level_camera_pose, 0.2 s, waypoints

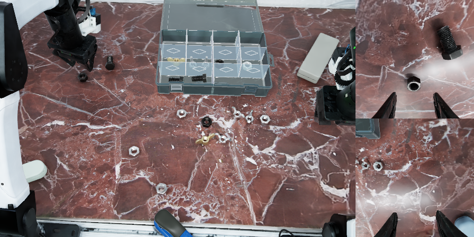R 316 567 356, 2 96 28, 100 -1 -5, 49. L -254 657 575, 2 100 2, 93 -1 -37, 48. Camera 708, 0 85 53, 100 0 0
R579642339502596528600499495049 L436664394502600502593499463048

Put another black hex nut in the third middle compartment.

R579642339502596528600499495050 L435672392500600498592499461049
